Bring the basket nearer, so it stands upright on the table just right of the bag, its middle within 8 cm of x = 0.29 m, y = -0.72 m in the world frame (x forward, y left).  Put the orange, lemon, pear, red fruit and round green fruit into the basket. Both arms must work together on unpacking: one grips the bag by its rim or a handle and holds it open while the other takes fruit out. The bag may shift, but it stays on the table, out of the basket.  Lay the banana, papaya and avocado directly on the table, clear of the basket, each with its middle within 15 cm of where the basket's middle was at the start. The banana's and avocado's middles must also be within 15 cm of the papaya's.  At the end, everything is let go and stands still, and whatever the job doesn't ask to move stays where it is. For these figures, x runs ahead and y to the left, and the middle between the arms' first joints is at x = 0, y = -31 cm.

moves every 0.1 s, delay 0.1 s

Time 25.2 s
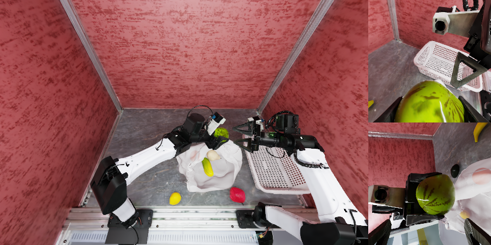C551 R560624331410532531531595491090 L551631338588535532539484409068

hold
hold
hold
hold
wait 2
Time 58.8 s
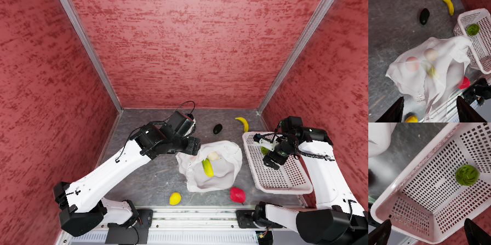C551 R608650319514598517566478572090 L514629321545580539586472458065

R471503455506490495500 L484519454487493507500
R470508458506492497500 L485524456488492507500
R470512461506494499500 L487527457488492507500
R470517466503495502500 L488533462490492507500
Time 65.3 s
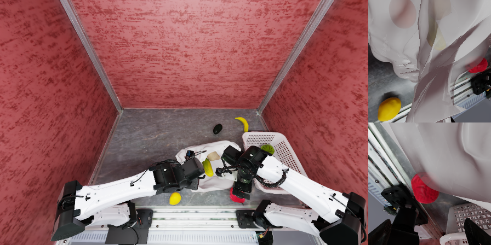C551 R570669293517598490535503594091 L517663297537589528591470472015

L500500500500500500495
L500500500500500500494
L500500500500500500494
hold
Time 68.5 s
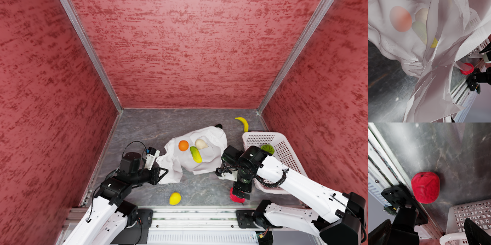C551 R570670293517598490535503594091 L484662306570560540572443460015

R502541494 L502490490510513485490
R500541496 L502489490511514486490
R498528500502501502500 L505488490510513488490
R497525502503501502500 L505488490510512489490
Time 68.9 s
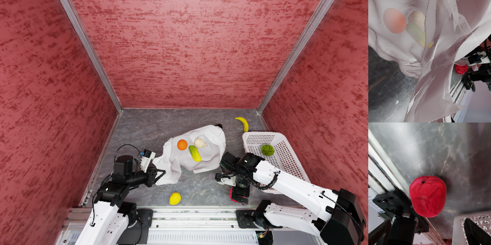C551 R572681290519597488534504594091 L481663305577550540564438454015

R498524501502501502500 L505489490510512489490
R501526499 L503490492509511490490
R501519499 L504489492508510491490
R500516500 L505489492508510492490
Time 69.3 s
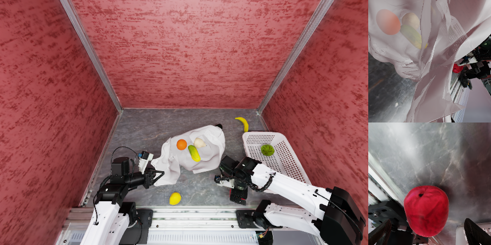C551 R572687290518598490534503594091 L480663305582543539558437448015

R501514500 L505490492507509492490
R502515498 L504492492506508493490
R503514497 L504492493505508493490
R503514497 L504492493505508493490
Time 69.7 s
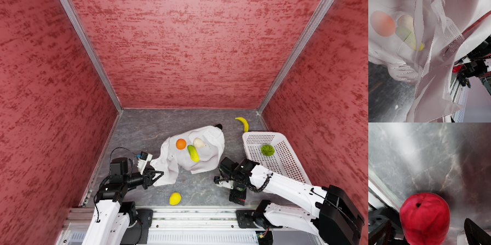C551 R571691290517598491534503594091 L479663304584539538554437444015

R503513497 L504492492505507493490
R503513497 L504492491505507492490
R503510498 L505491491504507493490
R503508498 L505491492503507494490
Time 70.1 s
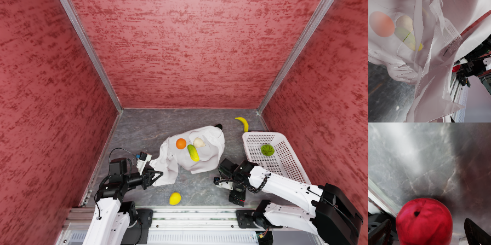C551 R572693290517598491534503594091 L479664304585537537552437442015

R503505498 L506490493503506494490
R503505497499501499495 L505490493503505495490
R504504496499501499495 L505489494502505495490
R504504496498501499494 L505491494502504495490
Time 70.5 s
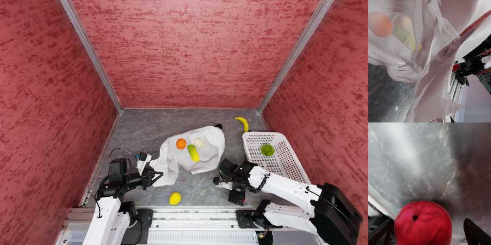C551 R571694290516598492534502594088 L479664304587535536550437441015

R504503497498501499494 L504491496502504496490
R502502498499501500494 L502493498502502498490
R501501498500500500494 L501496499
R500501499500500500494 L500497500
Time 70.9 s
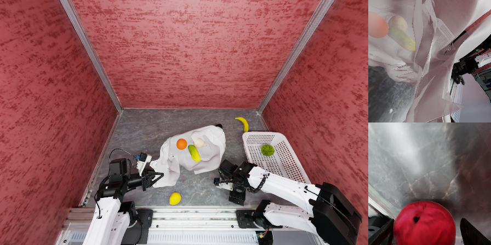C551 R572695290517598491534503594080 L480662302589532533546436439015

R499500500500500501494 L500498501
R499499501500500501494 L500498501
R499499501500500501494 L500499501
R499499501500500500494
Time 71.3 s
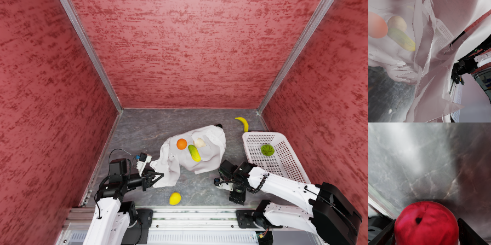C551 R572695289518598490534503594071 L480662302589531533545436438015

R499499501500500500494 L500499502
R499499501500500500494
R499499501500500500494 L499499502
R499499501500500500494 L499499502
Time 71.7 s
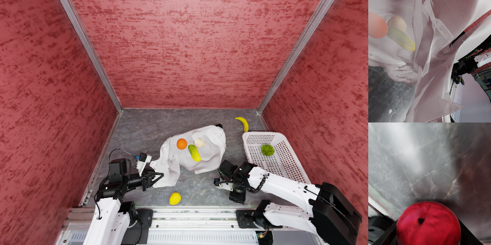C551 R572695289517598490534503594063 L480661302589531533545436438015

R499499501500500500494
R499499501500500500494
R499499501500500500494
R500499501500500500495
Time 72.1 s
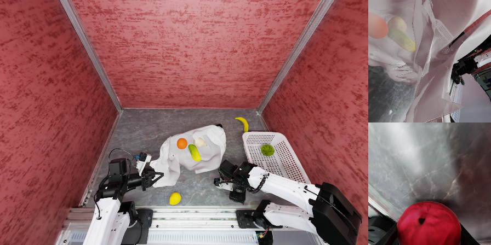C551 R572695289517598490534503594059 L480661302589531534546437438015

R500500500500500500495
R500500499500500500507
hold
hold
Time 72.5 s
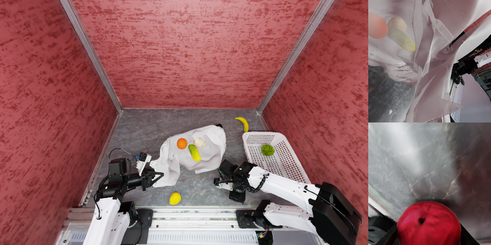C551 R572695289517598490534503594059 L480661302589531534546436438015

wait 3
R501499500
hold
R500485501
R499471501
R499459503501502501500
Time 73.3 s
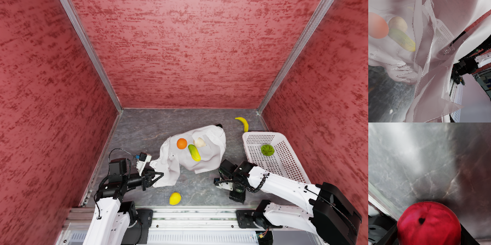C551 R572693290517598490534503594059 L480661302589531534546436438015

R503454501502505501500
R509454499502510501500
R513455499502514502500
R516457501503516503500
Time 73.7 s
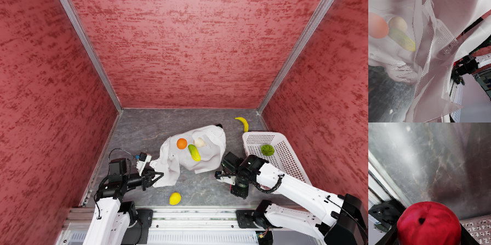C551 R570681293512599495537500593059 L480661302589531534546436438015

R517459503504517504500
R519464506508516506500
R521468509511515508500
R525474513511515507500
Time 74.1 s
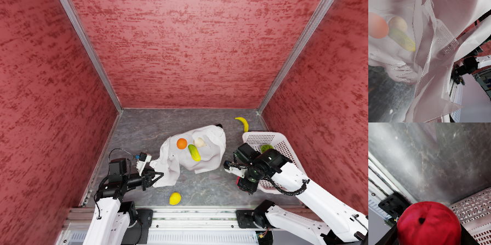C551 R575667296506600501554496584059 L480661302589531534546436438015

R527477518510513506500
R529484523505512505500
R530488526500511504500
R530494528501510505500
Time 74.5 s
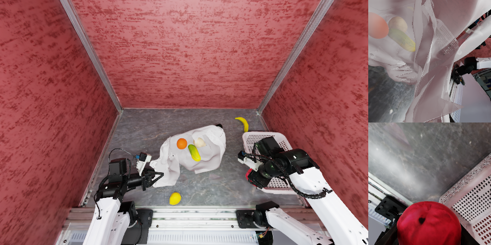C551 R587658301500599511573492568059 L480661302589531534546436438015

R529499530503509506500
R529504531507509507500
R529504535511510507500
R529507539513510507500
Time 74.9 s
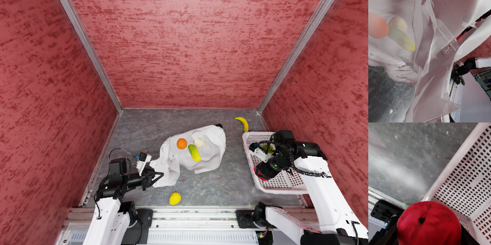C551 R599659308497599510584497554059 L480661302589531534546436438015

R528510542513511507500
R527515543513512506500
R525519542513512506500
R524524541513514506500
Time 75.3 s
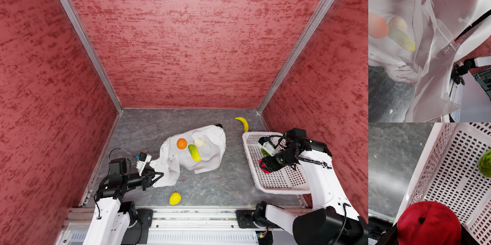C551 R608663317493598519592499540059 L480661302589531534546436438015

R523526542513515506500
R521528542514517506500
R520529543514517506500
R518532541515518506500
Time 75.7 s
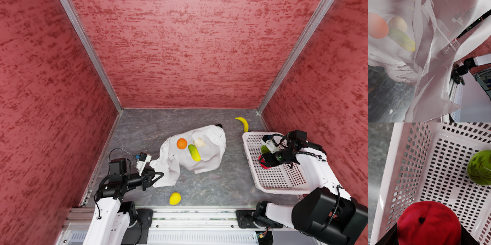C551 R615672326490596527597503526059 L480661302589531534546436438015

R516531539514518506500
R513522531513514504500
R510517528512511503500
R509515524511508501500
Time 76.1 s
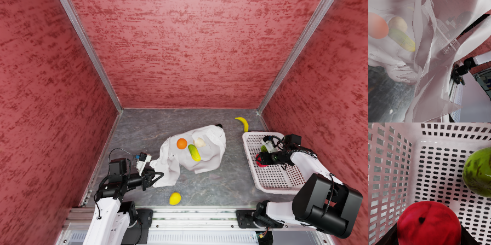C551 R618682332490593534599507511059 L480661302589531534546436438015

R506518521509507501500
R505517517507506501500
R504513516506504501500
R504509514506502500500
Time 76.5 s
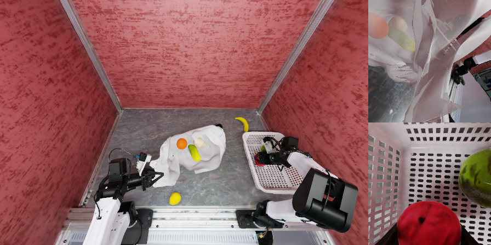C551 R620688335491592539600508504059 L480661302589531534546436438015

R503509512505501500500
R501510510504501500500
R501511509504501500500
R500511509503500500500
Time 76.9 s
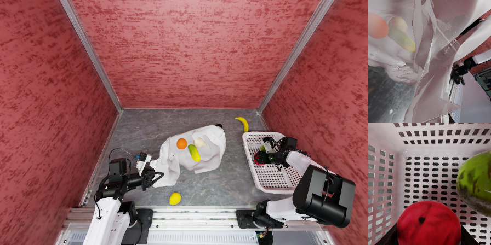C551 R621690337491591541600508503059 L480661302589531534546436438015

R500509508503500500500
R500507508503500500500
R499506506
R499505505502500500526
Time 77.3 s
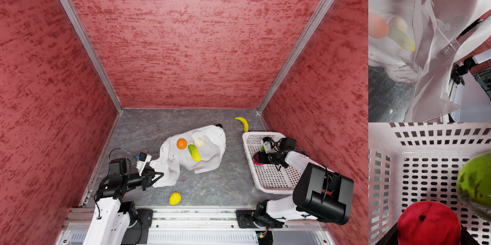C551 R621692338491591541600509502059 L480661302589531534546436438015

R499505504502499500526
R499505504502499500515
R499503503
R499501503
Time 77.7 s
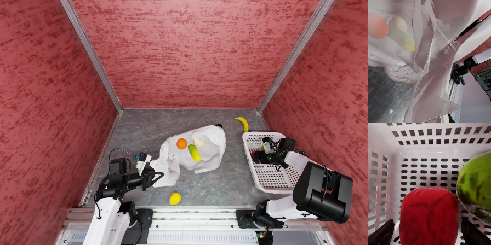C551 R621693338491590542600508502083 L480661302589531534546436438015

R499499503
R498500501
hold
hold
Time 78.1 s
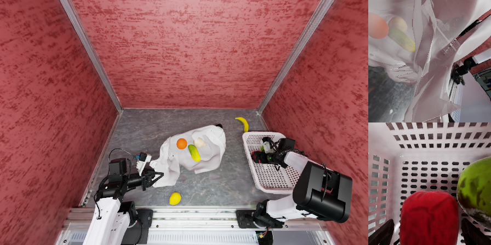C551 R621693339491590544600508503083 L480661302589531534546436438015

hold
hold
R500488497
R500476494
R499461493
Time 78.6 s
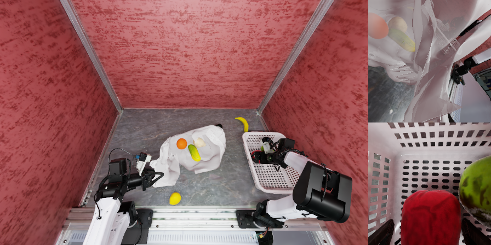C551 R620693339491590542600509503083 L480661302589531534546436438015

R500448495502499500500
R496444495503498501500
R490449492501498502500
R481454489500497504500
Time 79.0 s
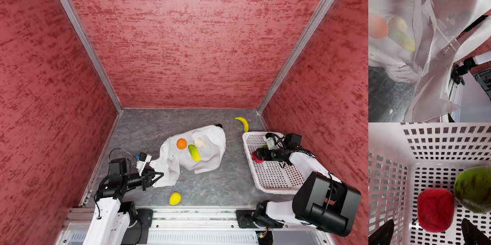C551 R619679339490589545599509505083 L480661302589531534546436438015

R477456489499497504500
R471457489500497504500
R467459490500497504500
R465462489501498504500
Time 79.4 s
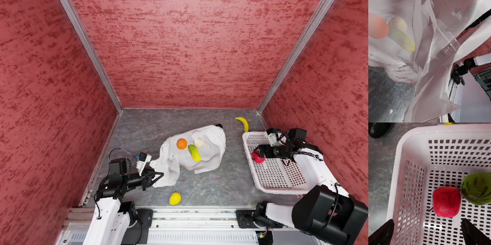C551 R613667337486588545599511509083 L480661302589531534546436438015

R464465488501499504500
R462468488501500504495
R462469488501500504495
R462472489501501504494
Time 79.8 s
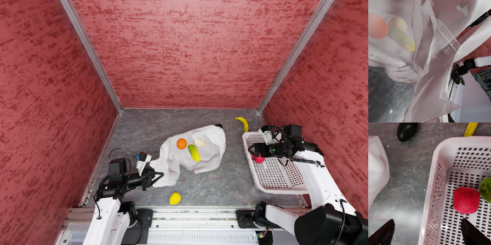C551 R601659335480587545598515514082 L480661302589531534546436438015

R464474490501502503494
R465478491501502502494
R465480492502503501494
R466484494503504501500
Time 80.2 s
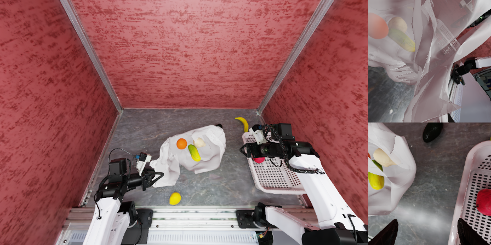C551 R584653331472586544596521520072 L480661302589531534546436438015

R466486495504505501500
R467490499504505501500
R467494502505505501500
R467501505505506502500
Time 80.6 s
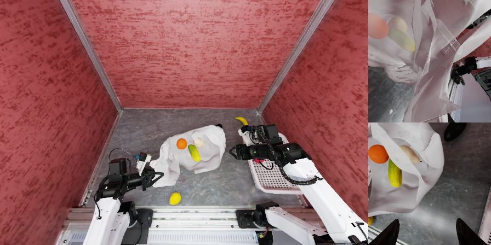C551 R569651328468585542594523525070 L480661302589531534546436438015

R467505507505506502500
R468508511506506502500
R468510514506506502500
R468513516507505503500
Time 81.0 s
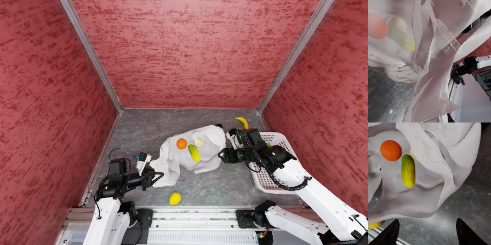C551 R556655326464584541593526528070 L480661302589531534546436438015

R468514518507505504500
R469515519508505504500
R469515521509504504500
R479506519509504504500
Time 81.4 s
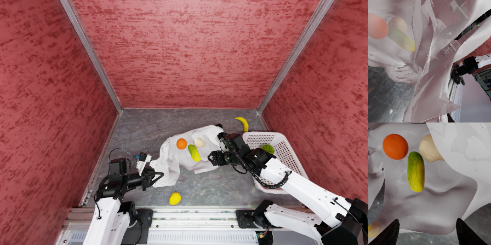C551 R544664327462584540592528529070 L480661302589531534546436438015

R482505520509504504500
R484503520509504504500
R483507518508503503500
R488505515507503502500
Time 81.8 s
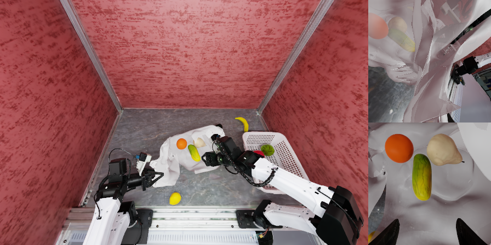C551 R538670329460582542591529530070 L480661302589531534546436438015

R490501515507504502500
R492499515507504502500
R493501514506504502500
R495502513505504501500
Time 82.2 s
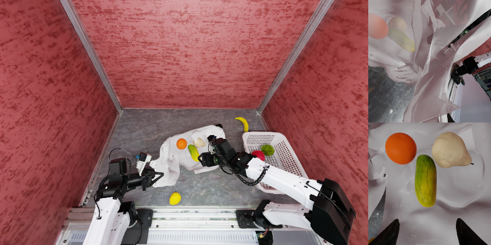C551 R534673330458580543590531531070 L480661302589531534546436438015

R496501512505504500500
R495500512505503500500
R496500512505503500500
R496500512505503500500
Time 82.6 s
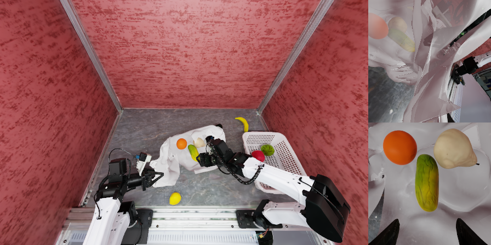C551 R532675331458580543590531531070 L480661302589531534546436438015

R498498511505503500500
R500496510505504500500
R501495509505504500500
R502495509505504500500
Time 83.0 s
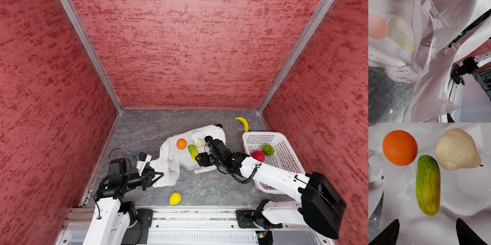C551 R531677332458580543590531531070 L480661302589531534546436438015

R502496508504503500500
R503496508504503500500
R502496507504503500500
R502497505503502500500
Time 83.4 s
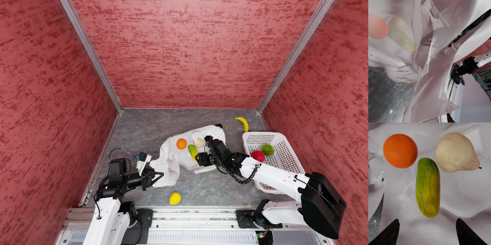C551 R530676333458579545590531531070 L480661302589531534546436438015

R502497503
R501498502
hold
hold
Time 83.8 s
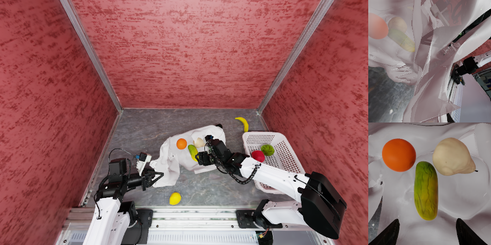C551 R531676334459578547591530530070 L480661302589531534546436438015

hold
R500500501
R499501501
R491512507
R485522512
R486522512
R485520512
R484511513
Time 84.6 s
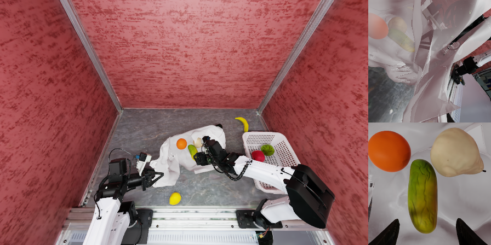C551 R529683336460579546591529529070 L480661302589531534546436438015

R483511514
R485506511
R485502511
R485499511502500502500
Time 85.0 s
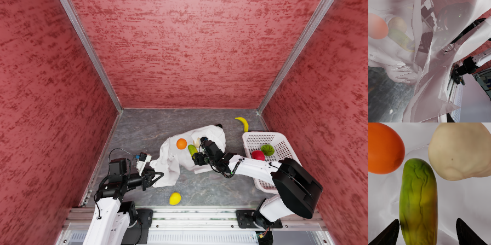C551 R527688338461580546591529529070 L480661302589531534546436438015

R486501511
R487504509
R489504508
R489504507
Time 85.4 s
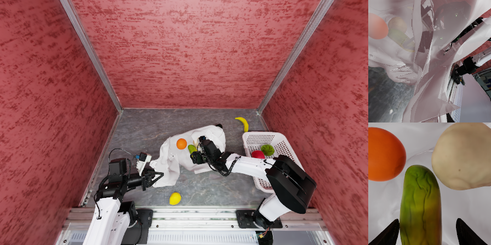C551 R525690341460579547591529529070 L480661302589531534546436438015

R488503508
R490502506
R492502504
R494502502
